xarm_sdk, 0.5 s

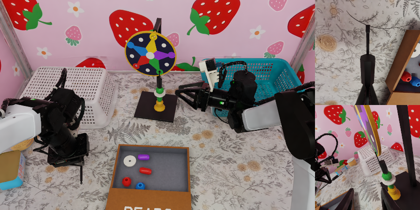R 444 -71 184, 32 95 -2, 86 -30 -41, 44. L 247 222 93, 10 -13 -99, 18 -97 15, 5. Camera -119 0 714, 69 1 -73, 1 -100 0
right.set_servo_cartesian([444.3, -70.6, 183.6, -92.1, -65.9, -16.9])
right.set_gripper_position(395)
left.set_servo_cartesian([247.2, 222.2, 93.2, 171.3, -4.4, 11.2])
left.set_gripper_position(46)

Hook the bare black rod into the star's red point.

right.set_servo_cartesian([389.5, -66.4, 196.5, -93.0, -41.4, -10.4])
right.set_gripper_position(393)
left.set_servo_cartesian([252.0, 167.0, 112.9, 147.5, -6.8, 21.0])
left.set_gripper_position(0)
